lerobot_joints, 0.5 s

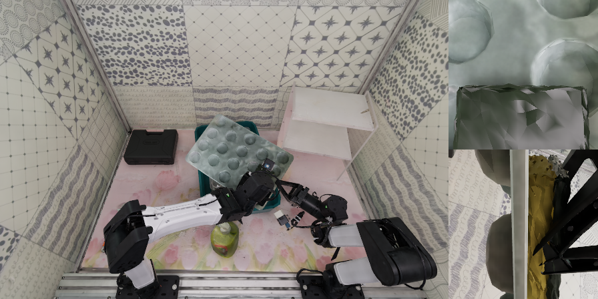R joints 9 82 10 82 -45 -104, 286 -141 205, 59 80 12, -36 13 93, 3. L joints -63 95 72 -12 -31 -9, 292 -72 219, 77 -39 -51, -52 -84 -15, 51. Camera -119 55 884, 64 0 -77, 0 -100 0
{"right_j1.pos": 9.1, "right_j2.pos": 82.3, "right_j3.pos": 10.4, "right_j4.pos": 82.1, "right_j5.pos": -45.1, "right_j6.pos": -104.5, "right_grip.pos": 4, "left_j1.pos": -63.2, "left_j2.pos": 94.7, "left_j3.pos": 71.5, "left_j4.pos": -11.6, "left_j5.pos": -31.5, "left_j6.pos": -8.7, "left_grip.pos": 55}

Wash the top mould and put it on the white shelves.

{"right_j1.pos": 9.3, "right_j2.pos": 82.6, "right_j3.pos": 10.5, "right_j4.pos": 85.8, "right_j5.pos": -47.1, "right_j6.pos": -104.9, "right_grip.pos": 0, "left_j1.pos": -60.8, "left_j2.pos": 109.9, "left_j3.pos": 95.6, "left_j4.pos": -18.9, "left_j5.pos": -30.4, "left_j6.pos": -6.8, "left_grip.pos": 50}
